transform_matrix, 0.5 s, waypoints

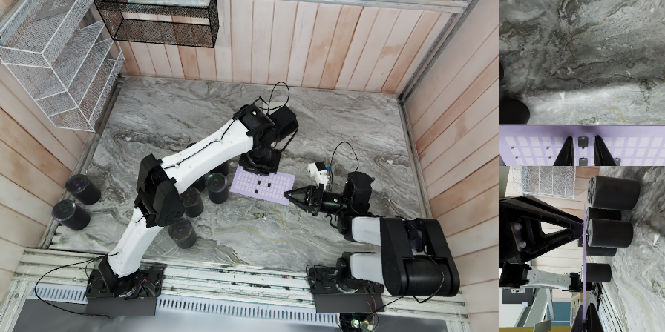R 210 -146 123, 26 96 -9, 7 -11 -99, 1. L 278 -74 134, 7 -9 -99, -29 -95 7, 18. Camera -120 -24 871, 49 -2 -87, -2 -100 1
right matrix: 0.965 0.068 0.255 0.210 -0.247 -0.109 0.963 -0.146 0.093 -0.992 -0.088 0.123; gripper: 0.001
left matrix: 0.954 -0.293 0.070 0.278 -0.286 -0.954 -0.094 -0.074 0.094 0.069 -0.993 0.134; gripper: 0.018

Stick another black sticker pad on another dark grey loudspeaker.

right matrix: 0.965 0.073 0.254 0.210 -0.245 -0.108 0.963 -0.146 0.098 -0.991 -0.086 0.124; gripper: 0.000
left matrix: 0.951 -0.300 0.071 0.278 -0.292 -0.951 -0.106 -0.074 0.099 0.080 -0.992 0.133; gripper: 0.000
